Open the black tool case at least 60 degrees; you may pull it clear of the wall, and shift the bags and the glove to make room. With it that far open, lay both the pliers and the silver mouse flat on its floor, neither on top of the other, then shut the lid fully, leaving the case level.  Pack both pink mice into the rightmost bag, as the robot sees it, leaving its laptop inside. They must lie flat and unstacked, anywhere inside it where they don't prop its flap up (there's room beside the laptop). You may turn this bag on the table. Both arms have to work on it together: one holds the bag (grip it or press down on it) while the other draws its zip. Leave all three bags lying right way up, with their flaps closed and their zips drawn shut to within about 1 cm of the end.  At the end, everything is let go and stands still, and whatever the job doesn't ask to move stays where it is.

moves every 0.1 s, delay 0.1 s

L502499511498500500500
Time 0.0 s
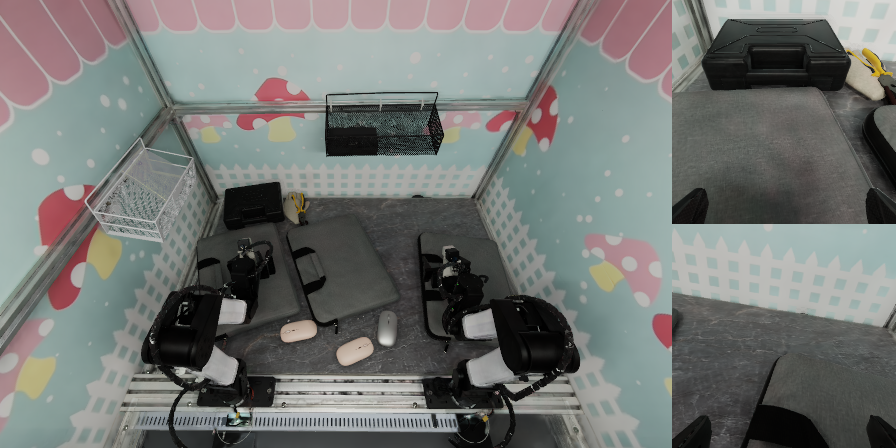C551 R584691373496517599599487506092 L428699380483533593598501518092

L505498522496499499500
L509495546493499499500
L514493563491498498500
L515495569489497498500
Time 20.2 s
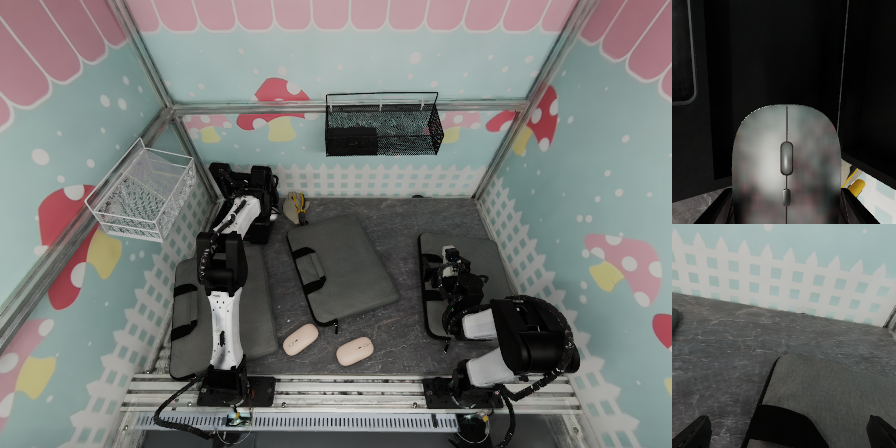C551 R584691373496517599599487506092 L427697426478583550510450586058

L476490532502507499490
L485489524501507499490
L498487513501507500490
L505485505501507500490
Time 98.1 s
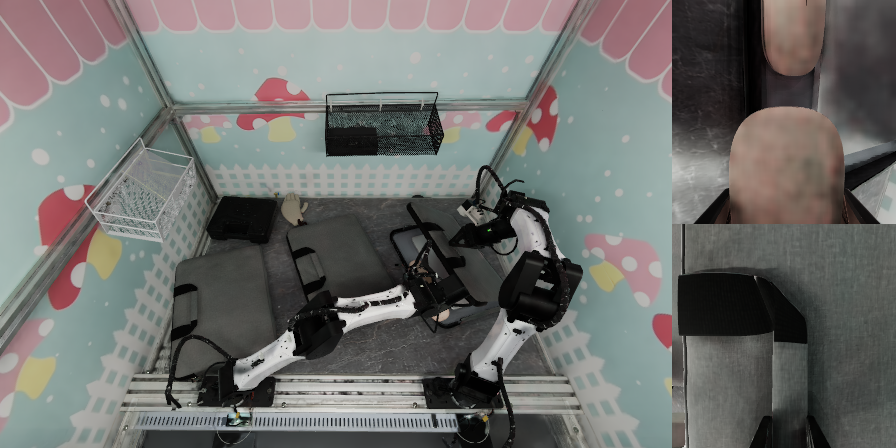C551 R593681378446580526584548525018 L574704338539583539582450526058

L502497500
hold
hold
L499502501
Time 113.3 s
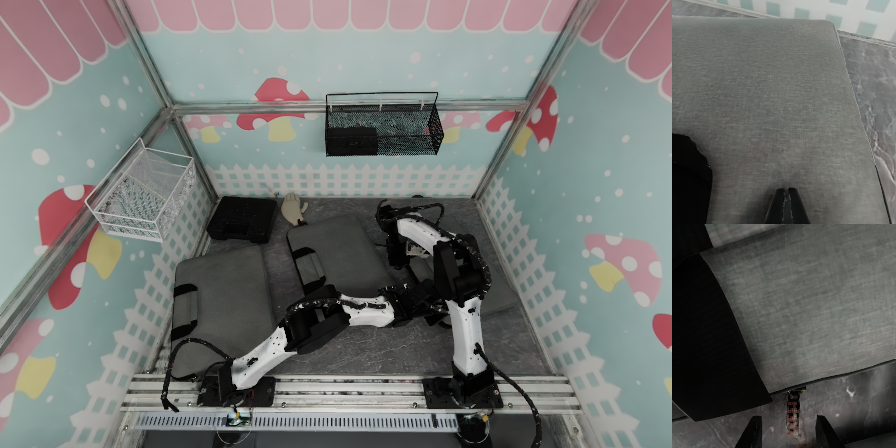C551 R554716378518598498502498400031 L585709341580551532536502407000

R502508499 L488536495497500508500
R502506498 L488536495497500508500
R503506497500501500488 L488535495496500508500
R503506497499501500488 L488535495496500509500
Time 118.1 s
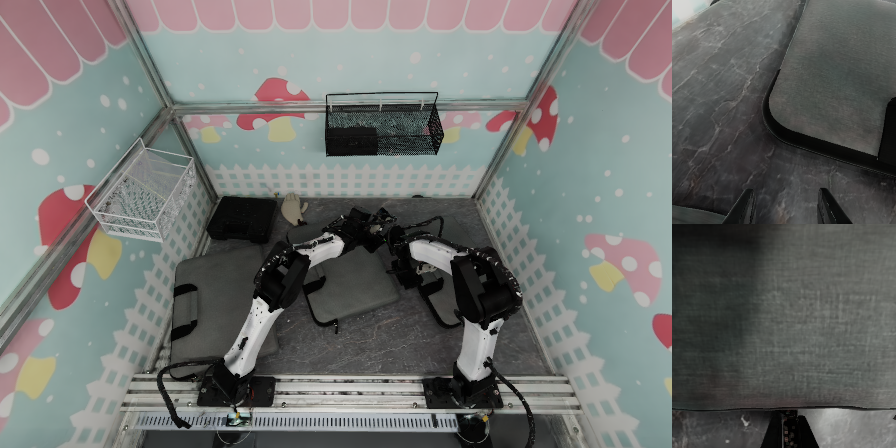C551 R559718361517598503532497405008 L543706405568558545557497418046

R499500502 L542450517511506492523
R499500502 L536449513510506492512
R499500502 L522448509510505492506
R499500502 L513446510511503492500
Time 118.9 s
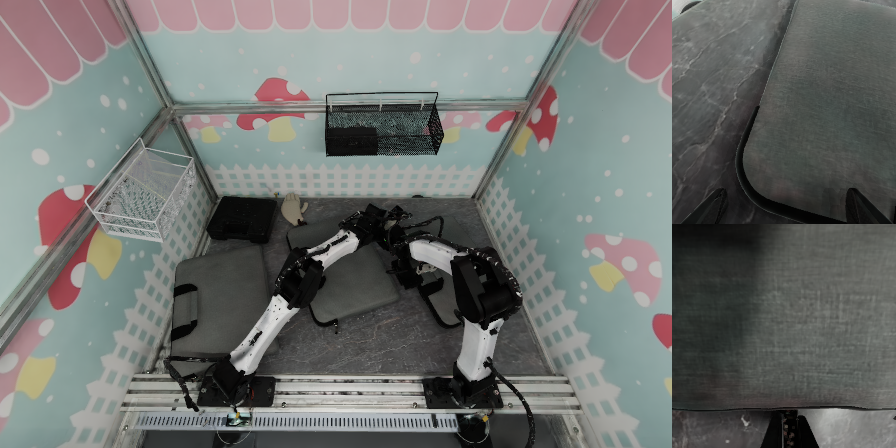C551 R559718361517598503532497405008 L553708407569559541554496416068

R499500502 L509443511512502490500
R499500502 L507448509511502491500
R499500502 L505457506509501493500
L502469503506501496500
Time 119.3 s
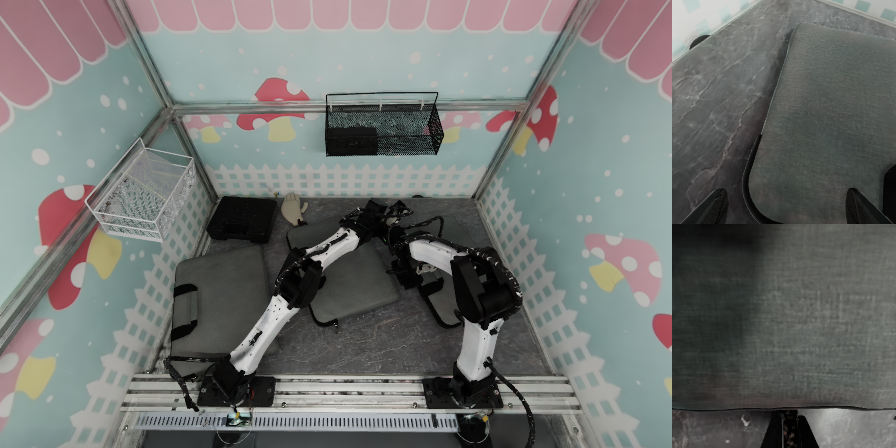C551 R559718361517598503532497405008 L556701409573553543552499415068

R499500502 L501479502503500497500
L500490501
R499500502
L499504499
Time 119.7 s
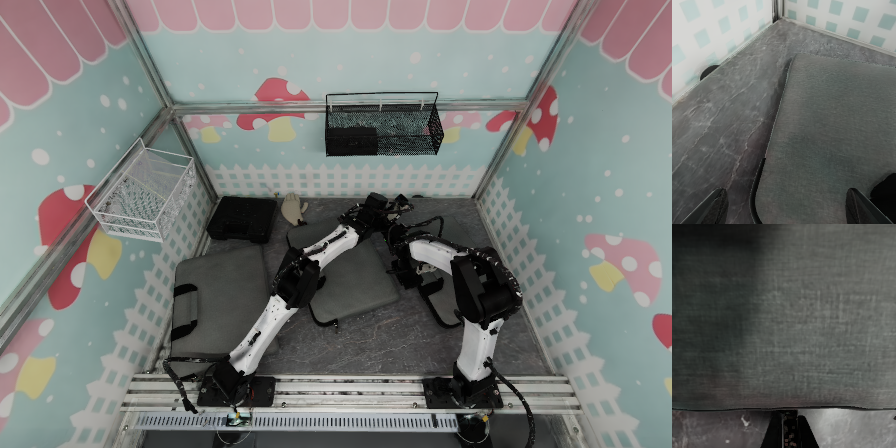C551 R559718361517598503532497405008 L557693410575548545551501414068

L499505499
L499505499
L499505499
L499505500
L498504500
L499505499
L499505499
L499505499
L502514499
L505523498499501501500
L509538498
L512552499
L512561499500502501500
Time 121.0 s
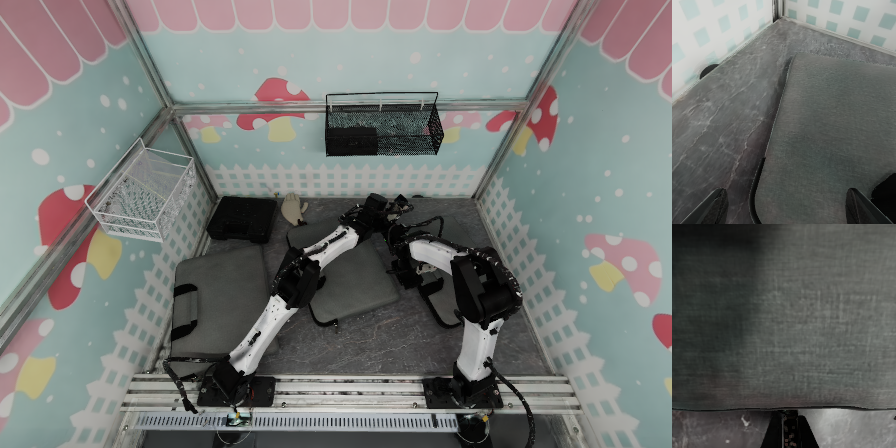C551 R559718361517598503532497405008 L557694410576547546551501414068

L511570498498502502500
L507571497497501503500
L504565498498501503500
L503553498
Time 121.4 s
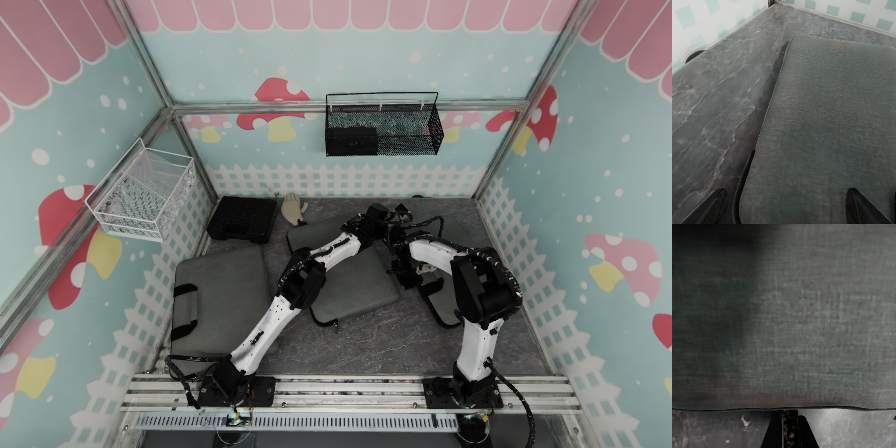C551 R559718361517598503532497405008 L559707410576548545550501414068

L504545499
L503538498
L502538497
L501539496498500503500
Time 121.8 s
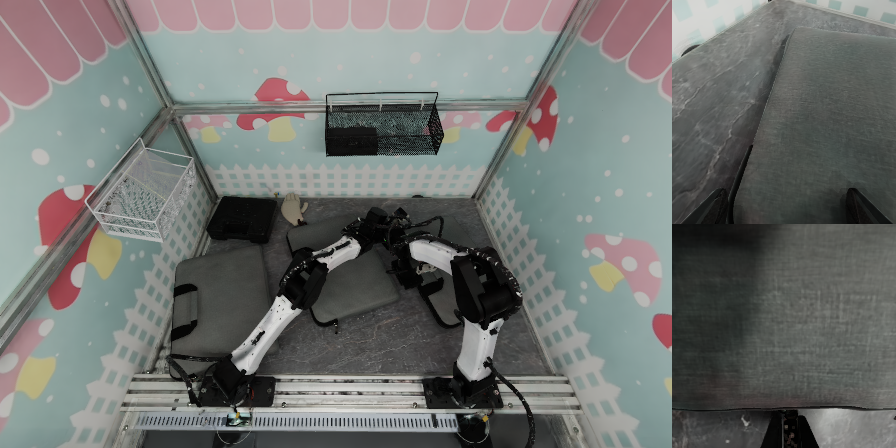C551 R559718361517598503532497405008 L560709410577545545550501414068

L501539495497500503500
L501539495497500503500
L500539495497500504500
L499538495496500504500
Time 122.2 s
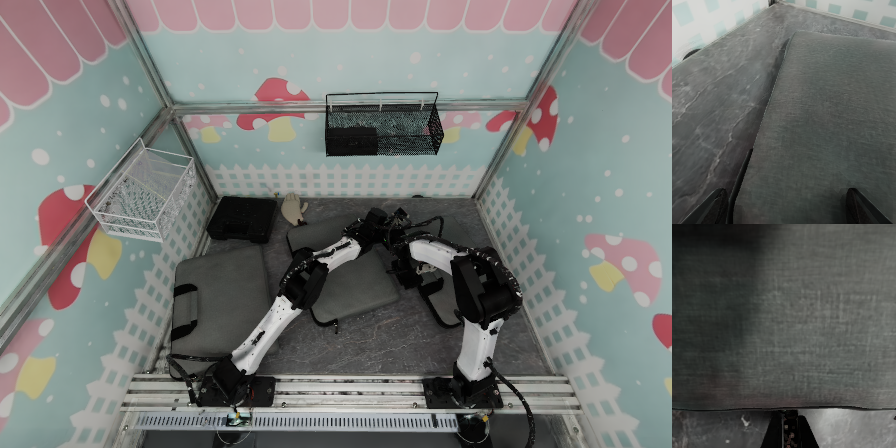C551 R559718361517598503532497405008 L560709411577543546550502414068

L497538494495500505500
R501500497 L495537493494500507500
R502500494 L494537492493500508500
R505500485 L494536492492500508500
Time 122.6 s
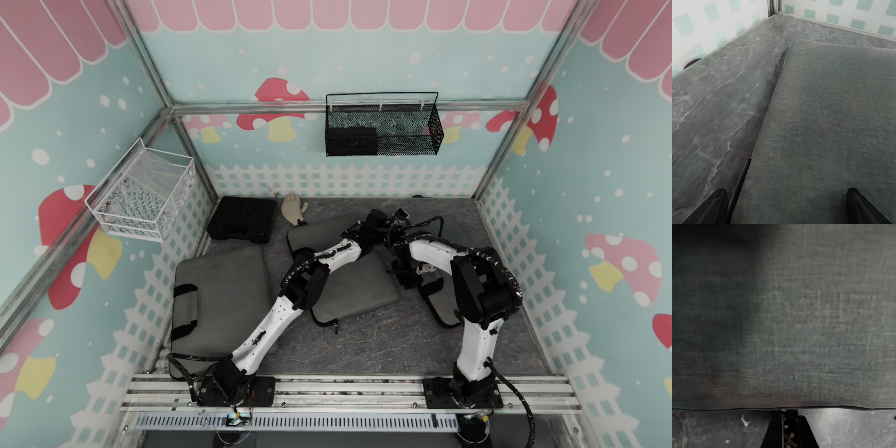C551 R559718361517598503532497405008 L562709411579539547550503414068

R508500477 L494536492492500508500
R511500469 L494534492493500508500
R515500460496501498500 L494534492493500508500
R518500453494500497500 L494534492493500508500
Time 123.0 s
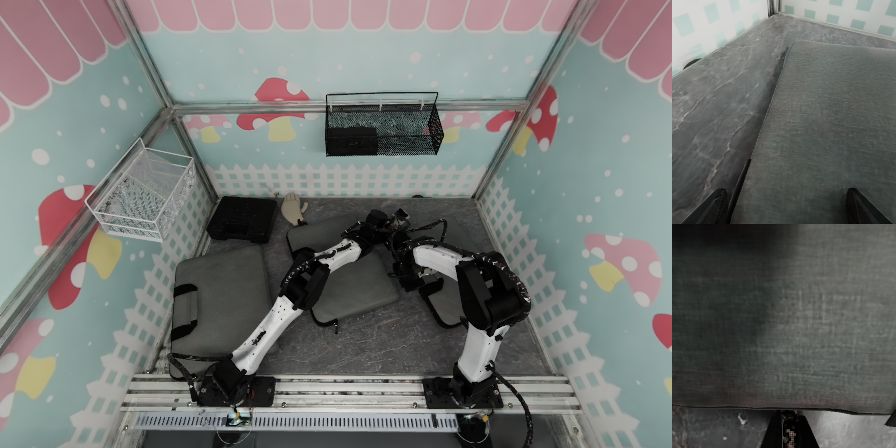C551 R560719359514598510532505405008 L562709411579539547550503414068

R519500450493499497500 L494534492493500508500
R519500448493495496500 L494534492493500508500
R519500448492492496500 L494534492493500508500
R519500449492488497500 L494534492493500508500
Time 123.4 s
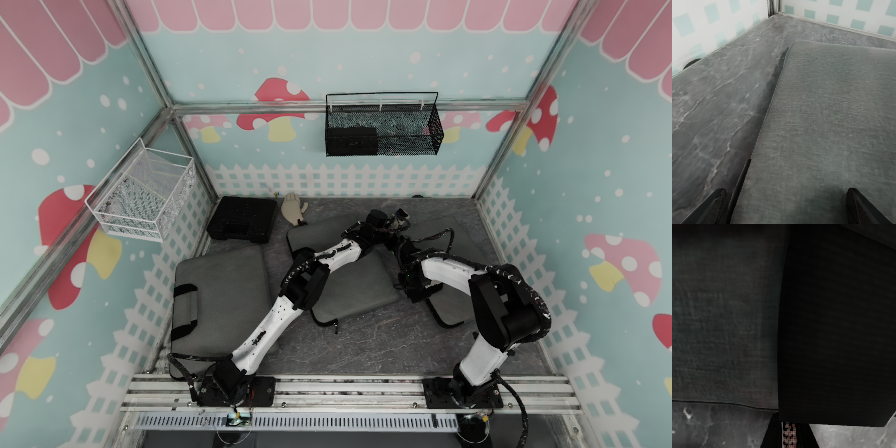C551 R563719349514598511535505406008 L562709411579539547550503414068

R519500450492486497500 L494534492493500508500
R519500451492482499500 L494534492493500508500
R518500452491480500500 L494534492493500508500
R518500454491476501500 L494534492493500508500
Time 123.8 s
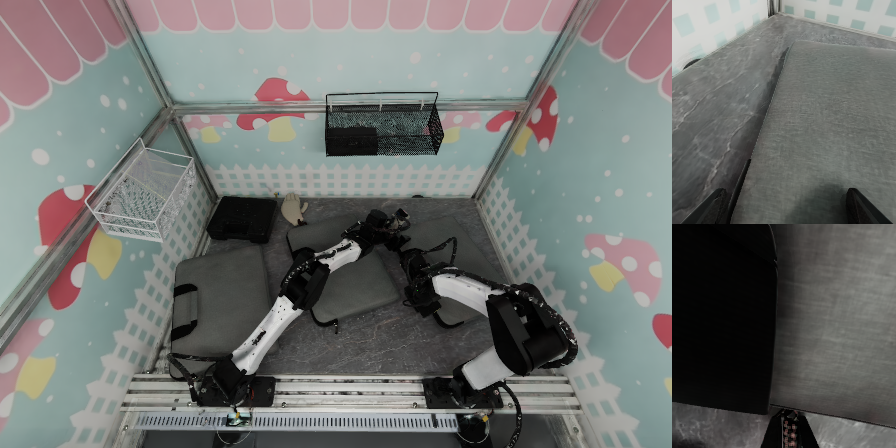C551 R567719338512599511550504413008 L562709411579539547550503414068

R517500456491473501500 L494534492493500508500
R517500458491473501500 L494534492493500508500
R517500461492474500500 L494534492493500508500
R516501464492475499500 L494534492493500508500
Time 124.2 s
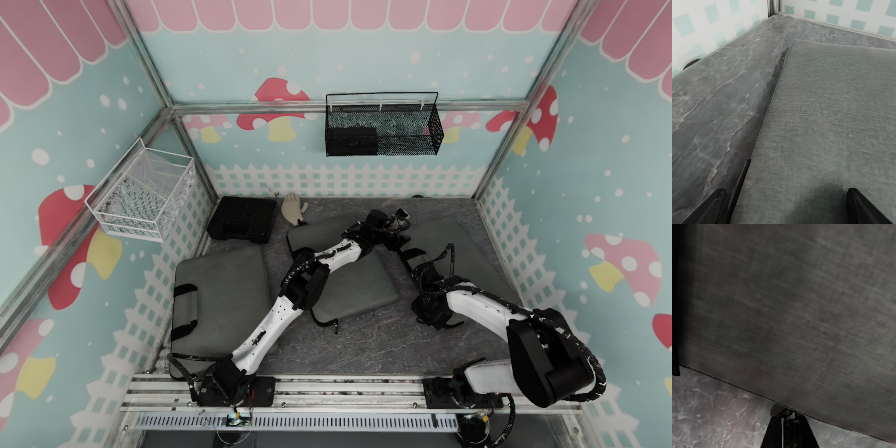C551 R570719329505599510569504428008 L562709411579539547550503414068

R517500466492476498500 L494534492493500508500
R518500468492477498500 L494534492493500508500
R519500469493477497500 L494534492493500508500
R521500470494477497500 L494534492493500508500
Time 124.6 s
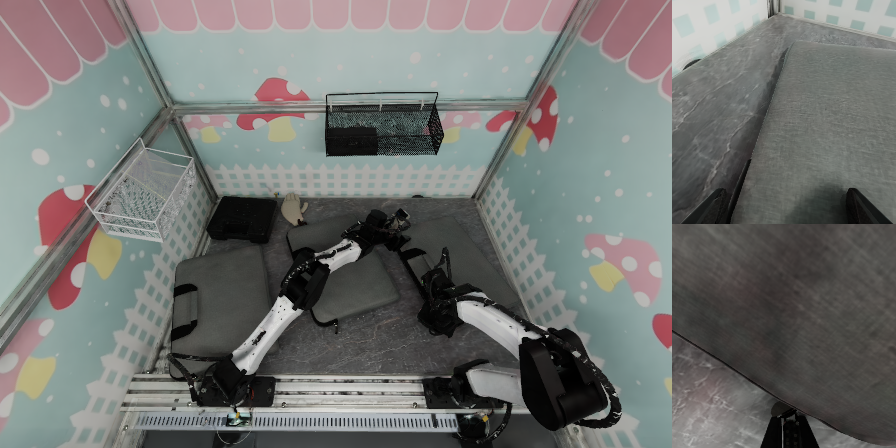C551 R573719324501600508584504445008 L562709411579539547550503413068

R522500471495477496500 L493534493493500508500
R524500474496477496500 L493534493493500508500
R524500477496477496500 L492534493492500508500
R525500481497477496500 L492534493492500508500
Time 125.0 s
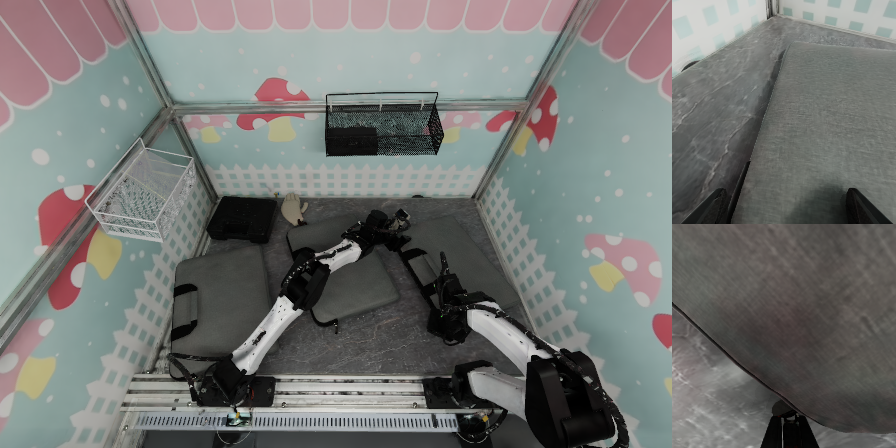C551 R578718319499600507592503461008 L562709411580538547550503413068

R525500485497476496500 L492534493492500508500
R524500489498476496500 L492534493492500509500
R524500492499476496500 L491534494492499509500
R523500497500477496500 L491534493492500509500
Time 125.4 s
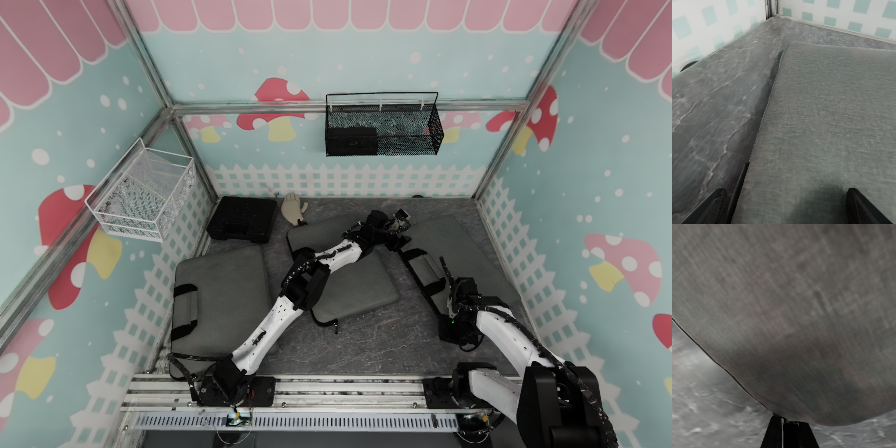C551 R585719315499600503598502482008 L563709411580538547550503413068

R522500500501479497500 L491534493492500509500
R520500503501483497500 L491534493492500509500
R519499506502486497500 L491534494492499509500
R518499507502488498500 L491533494492499509500
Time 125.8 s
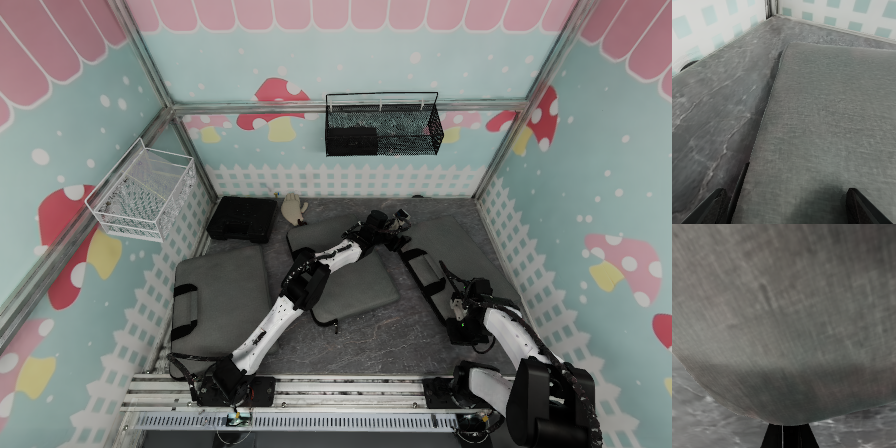C551 R590719315498600502600502495008 L563709411580538547550503413068

R518499509503490498500 L491534493492500509500
R518499510503491498500 L491534493492500509500
R518499511503492498500 L491533493492500509500
R518499511503494498500 L491533494492499509500
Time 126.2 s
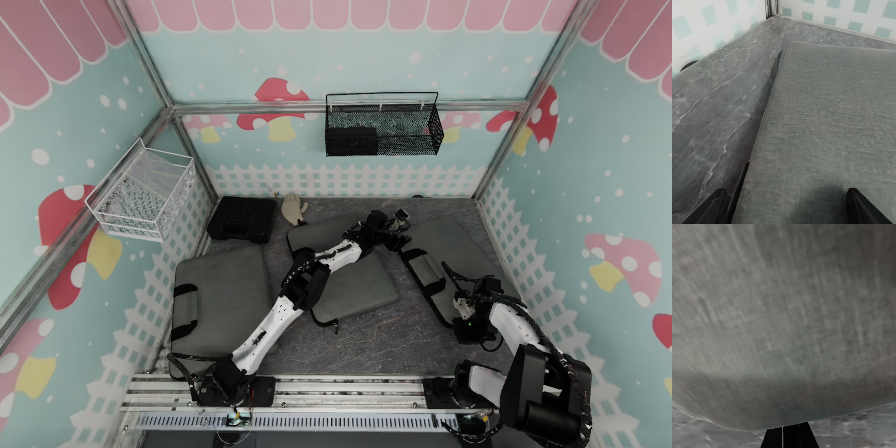C551 R595719316498600502600502503008 L563709411580538547550503413068

R518499511503495497500 L491534494492499509500
R518499510503497497500 L491533494492499509500
R518499509503498498500 L491534494492500509500
R518499509503498498500 L491534494492500509500
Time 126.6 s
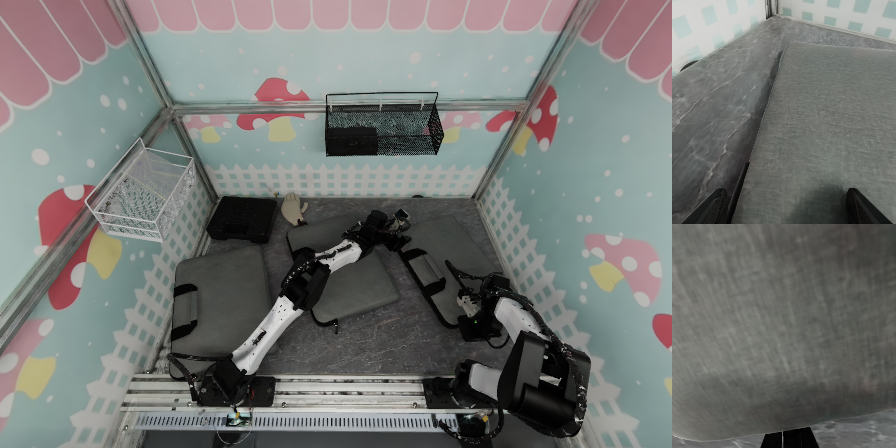C551 R600719318498600502600502506008 L563709411580538547550503413068

R517499509503498498500 L491533494493500509500
R517498508503499496500 L491533494493499509500
R518498509503500495500 L491533494492499509500
R517498509503501494500 L491533494492499509500
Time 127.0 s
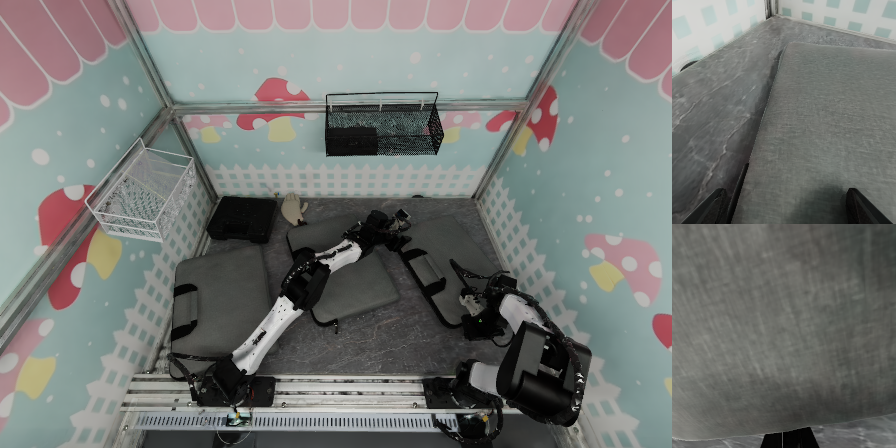C551 R601719318493600502599506509008 L563709411580538547549503413068

R516498508503501493500 L491533494492499509500
R516498508503501493523 L491533494493499509500
R515498508503501493523 L491533494493499509500
R512490507503501494523 L491524494492499509500
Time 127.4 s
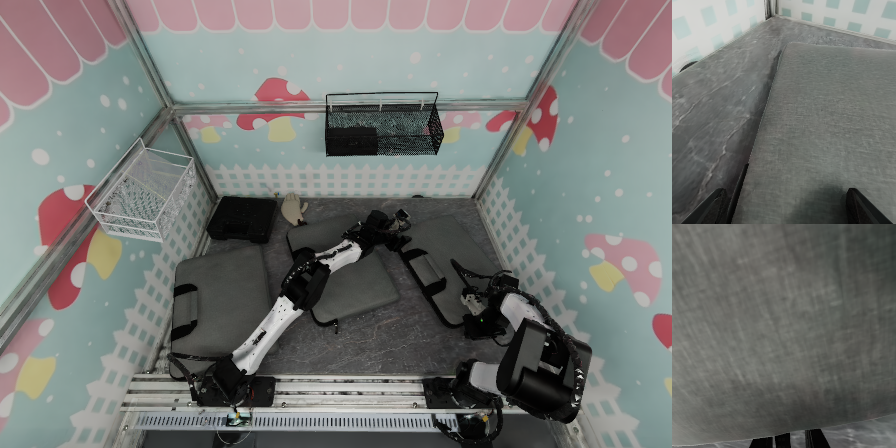C551 R604719319497600503600503508030 L563709411580538547549503413068

R506481504502500497511 L491515494492499509500
R504467504502500498511 L491491494492499509500
R501455502502500499506 L491468494493499508500
R499455499501500500524 L485454490494499507500
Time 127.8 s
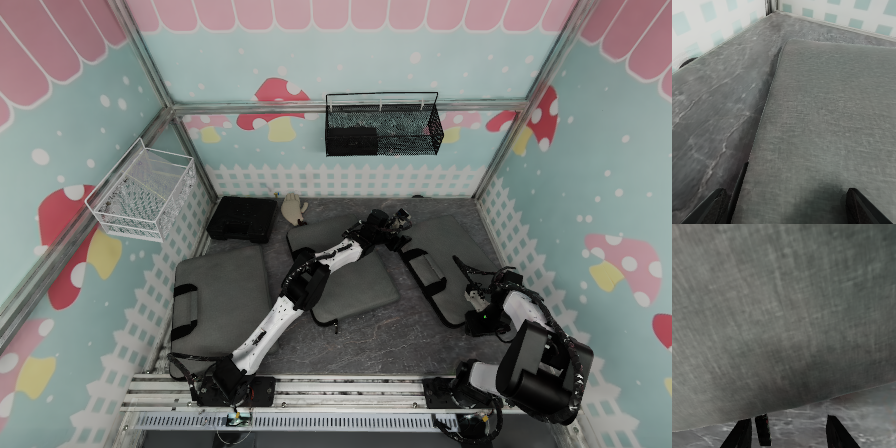C551 R606714321500600505600500508045 L562709411578542546550502413068

R496463494499500501522 L480440486497499505500
R491477485495500504534 L471435480499499502510
R489484483494500504523 L467428478503499498510
R491489485495500504514 L461421477507498495515
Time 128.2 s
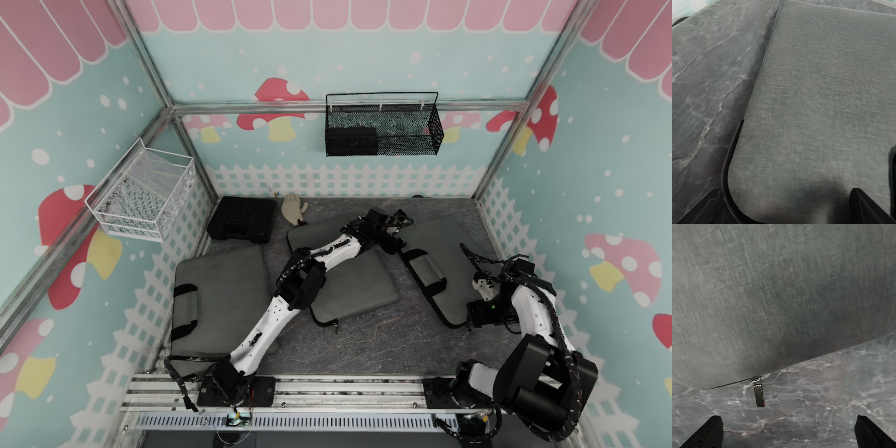C551 R608704324503600509600497508083 L555710404572556541551497414075

R492491489497500503500 L459413479511497492510
R493493491497500502500 L468403489515497488510
R493494492 L477392502519497484505
R494494493 L492393515521498482500
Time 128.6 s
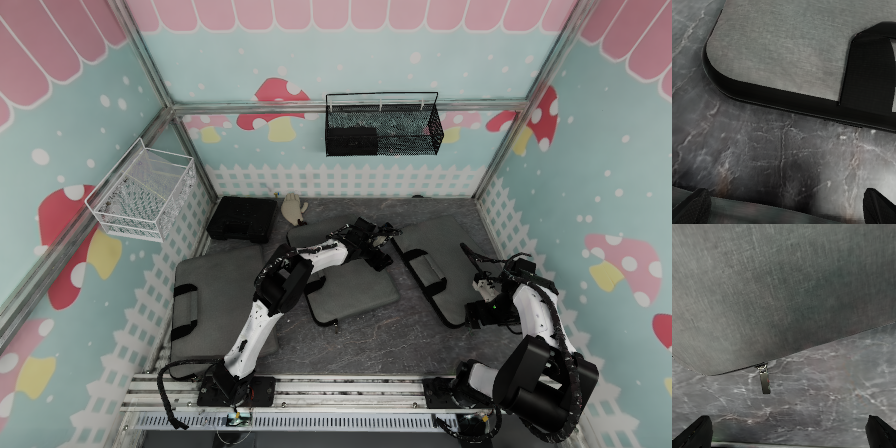C551 R607703323501600506600498508091 L540711389565567535552494415090

R494495493 L500405518520498483500
R495495494 L506416519518499484500
R496497496 L506423517517499486500
R498499498 L506423516517499486500
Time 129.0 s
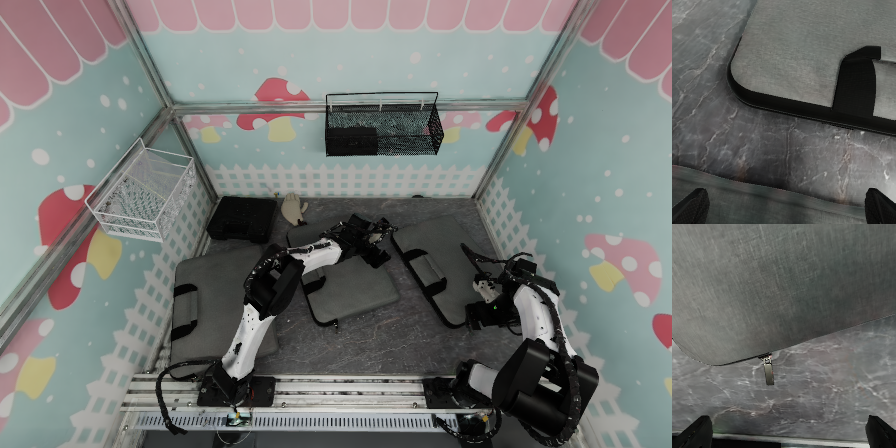C551 R606701321501600505600499508091 L538705389567564538553495415091

L506423517517499486500
L505425515516499486500
L504434513514499488500
L504449509510500491500
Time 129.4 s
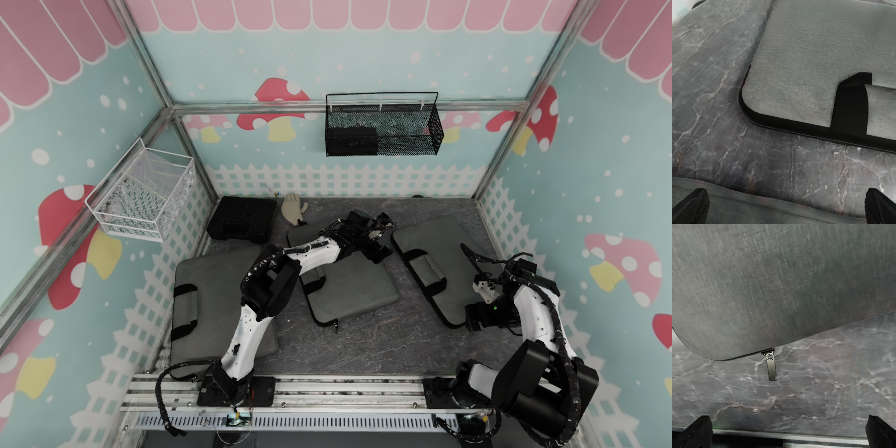C551 R606701321501600504600499508091 L538696392570557543553498415091

L504470504506500494500
L503488502502501498500
L502498500
L502500500
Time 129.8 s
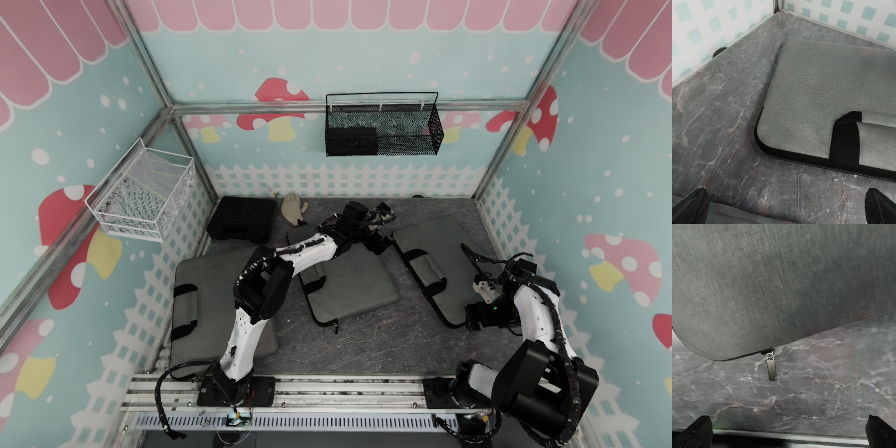C551 R606701321501600504600499507091 L539686394573549547554501416091

L501502499
L501505498
L500507498
L500507498
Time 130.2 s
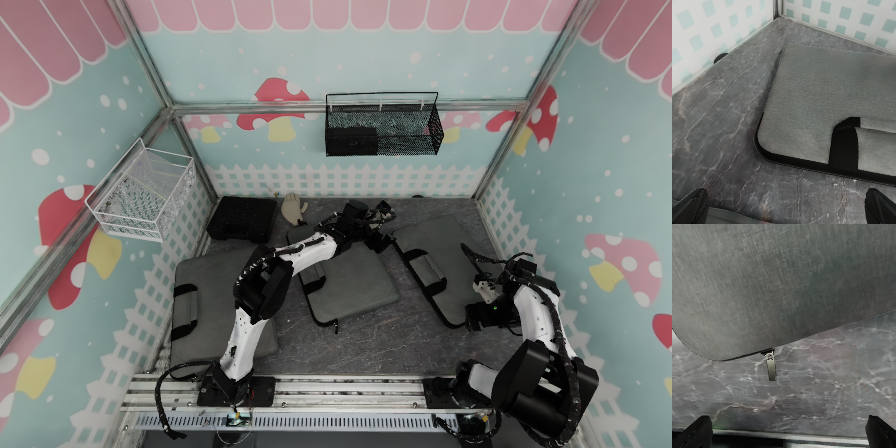C551 R606701321501600504600499507091 L540684394574548547553501415091

L500506499
L500505499
L500504500
L500504500
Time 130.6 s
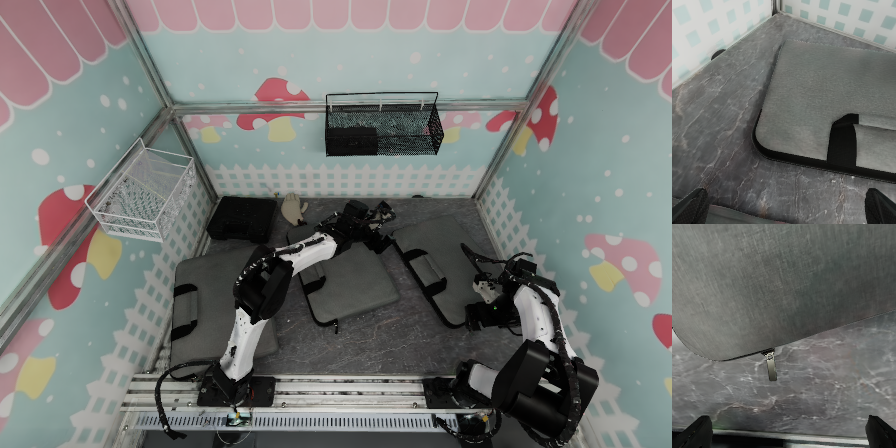C551 R606701321501600504600499507091 L539685394574549547553501415091

L500504500
L492505493497496501495
L483507486494492502495
L464510469488483505485
L449505457484476506488
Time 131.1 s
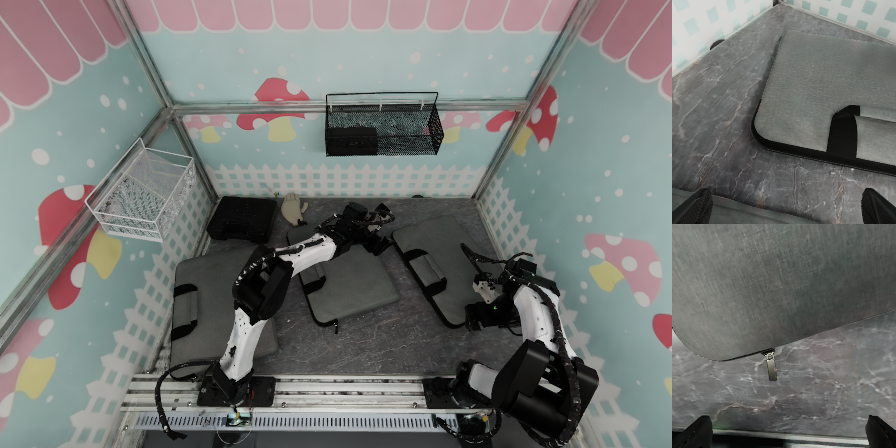C551 R606701321501600504600499507091 L535690390570555547557498418081

L440497450482470506482
L439494449482468506488
L436503449480466507482
L431515448477465509488
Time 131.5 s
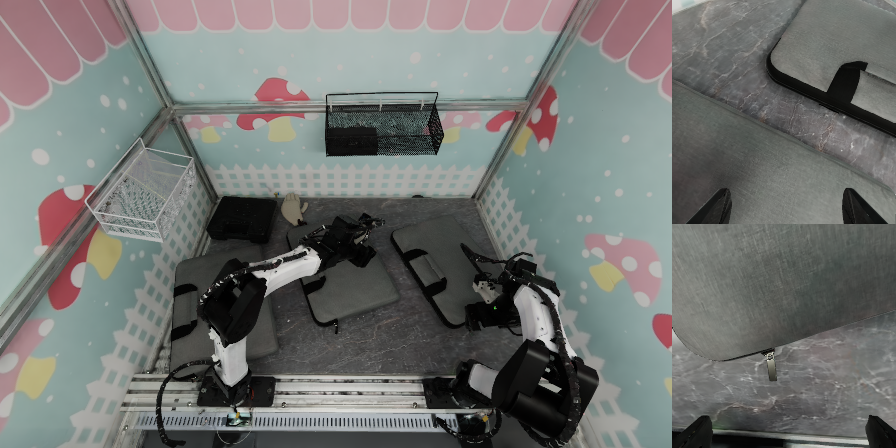C551 R606701321500600504600499507091 L521687376556565552574490433062

L428523445475465511481
L426524442475465512487
L425522440475465512481
L424522439476465512488
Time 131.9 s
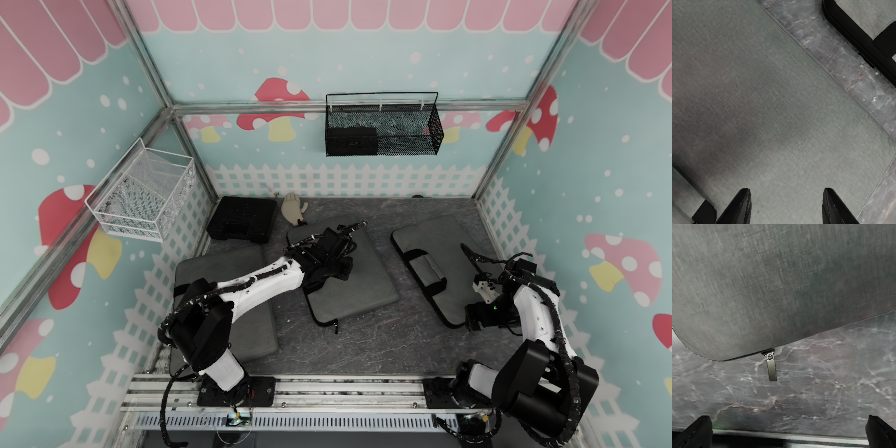C551 R606701321500600504600499507091 L503689361535580549591484461038

L424522438475465513482
L423523436475465514488
L423523435475466514484
L421524433475466515490
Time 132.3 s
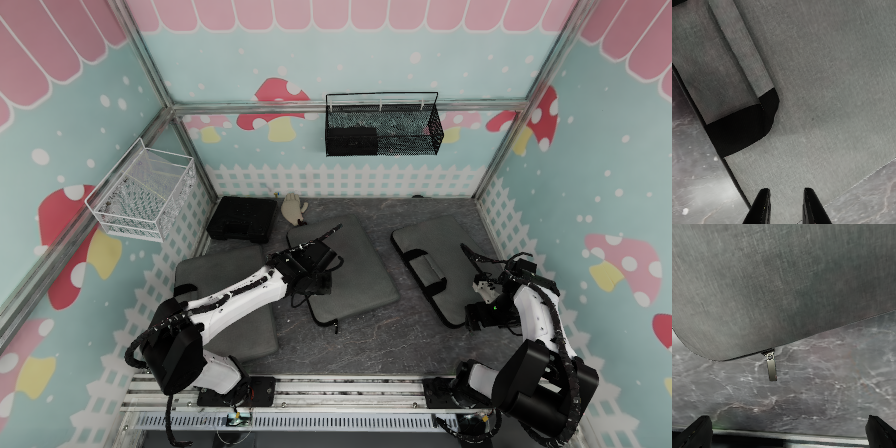C551 R606701321500600504600499507091 L482692343513593535599487498012

L431531443479471514488
L441539453482476512494
L457548467488484510500
L469551477492490507500
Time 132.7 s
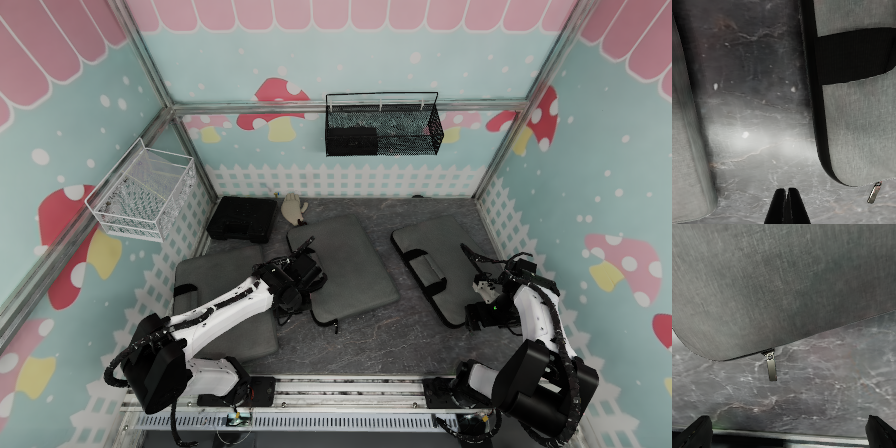C551 R606701321500600504600499507091 L467700330499598521598497520000

L480547487497494504500
L486545494500496502500
L485533496500497502500
L482523494
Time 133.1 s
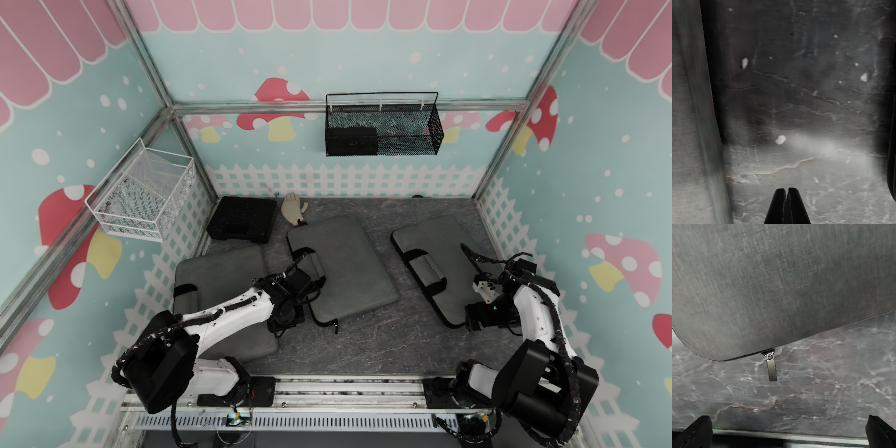C551 R606701321500600504600499507091 L462714326495599516597501526000

L479512494
L477507490
L475505488
L475504486499501503500
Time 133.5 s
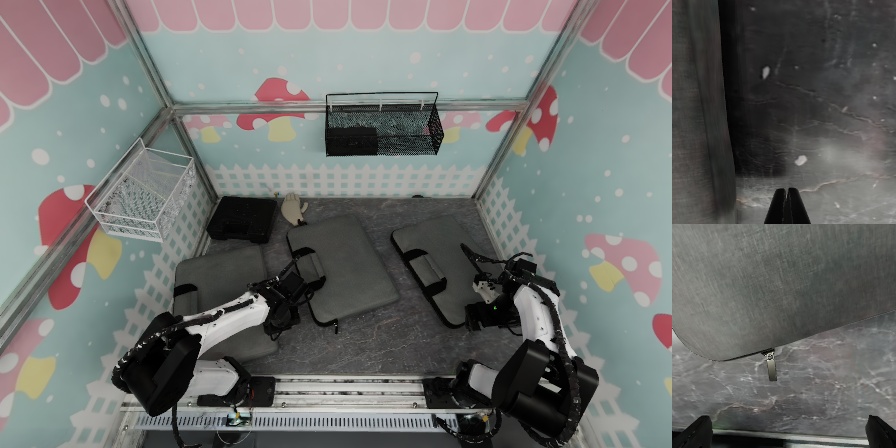C551 R606701321500600504600499507091 L458717326496598517596499529000

L477506485498502504500
L479506485497502504500
L483507486496502505500
L486507486496501505500
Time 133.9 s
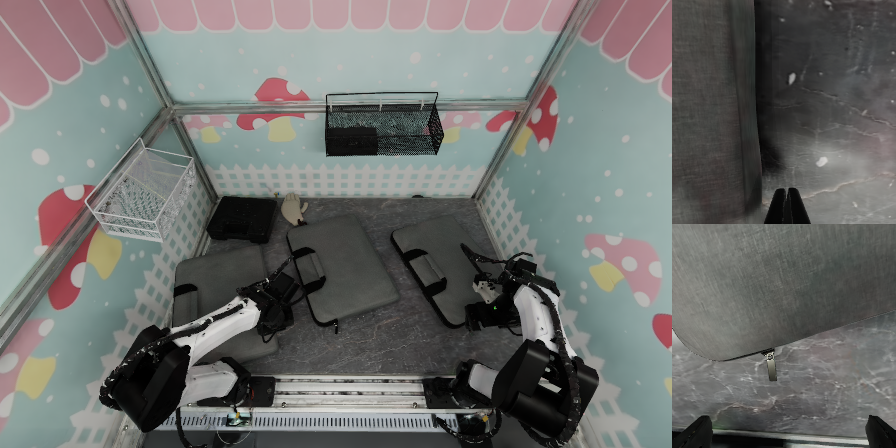C551 R606701321500600504600499507091 L454716326497598519596497528000

L493503488496501505514
L499498489496500505505
L501483491496500505516
L503468494497499504511
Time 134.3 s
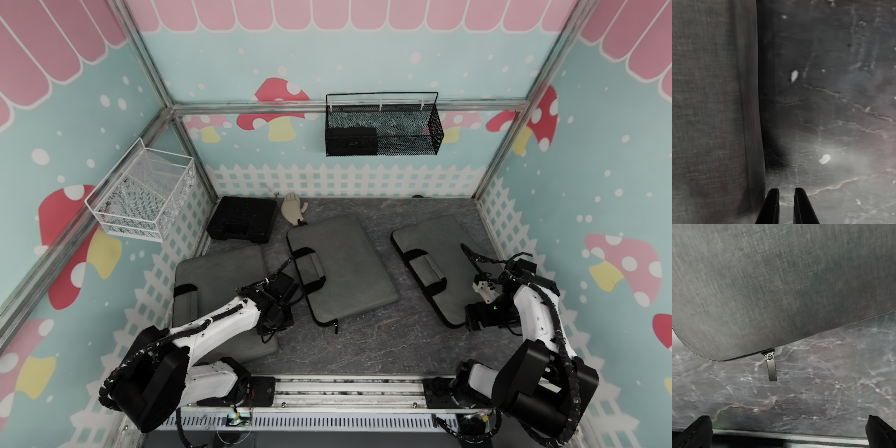C551 R606701321500600504600499507091 L455715326497598518597498526008

L500454495497498504536
L496448490496498505527
L492457486495498506525
L489468483494498507511
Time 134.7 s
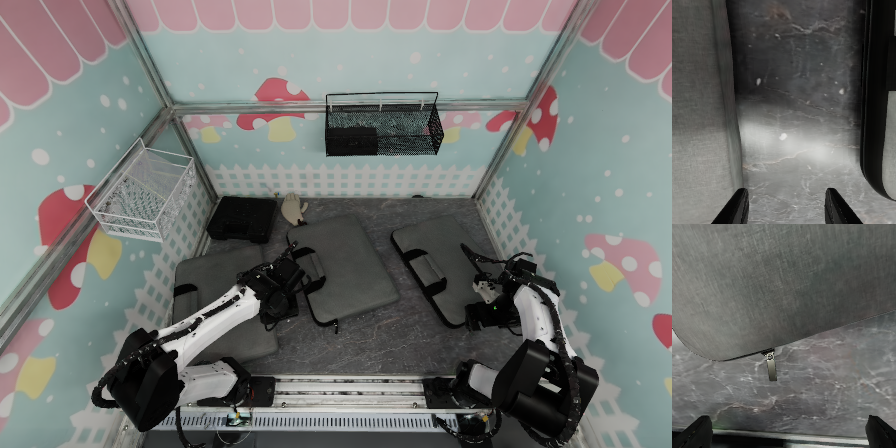C551 R606701321500600504600499507091 L460700329499598521596495526046

L485486481494498508506
L485497483494498508500
L486502485495498507500
L488502489497498506500
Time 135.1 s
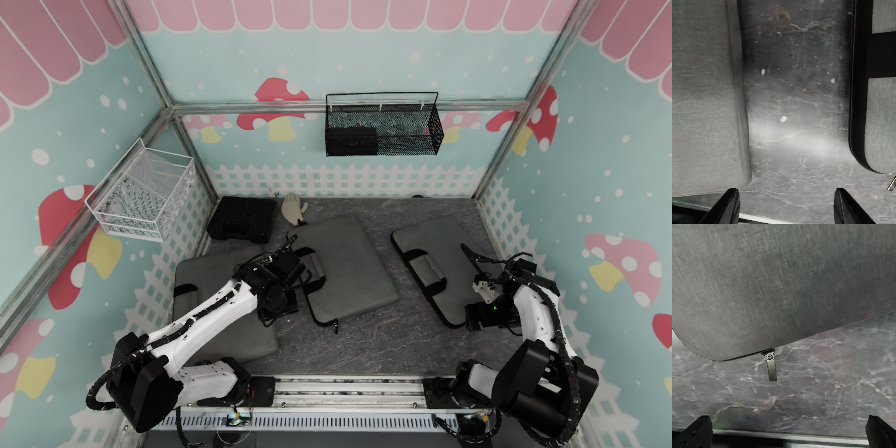C551 R606701321500600504600499507091 L460694327498598518596497527054

L489501491498499505500
L490501492499499505500
L491501494499499504500
L493501496500499503500
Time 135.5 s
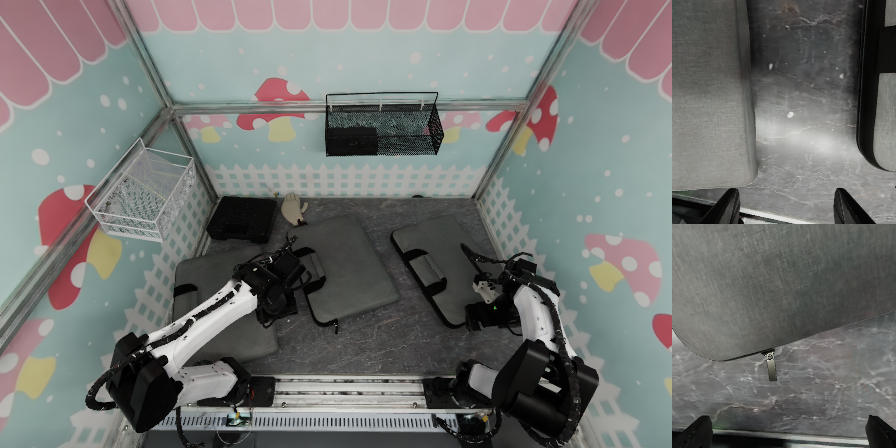C551 R606701321500600504600499507091 L459694326496599517596500527054

L495502497
L496502498
L498503498
L499503499
